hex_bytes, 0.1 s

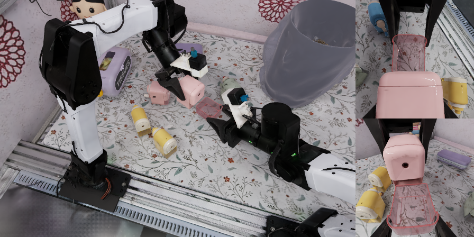R 101 535 341, -65 34 67, 72 3 69, 53. L 20 506 410, 48 75 -46, -67 -2 -74, 55. Camera 695, -2 85 53, 100 2 0

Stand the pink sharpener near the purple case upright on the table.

81F7FF8117FD809802A0F800800800800800800A9D
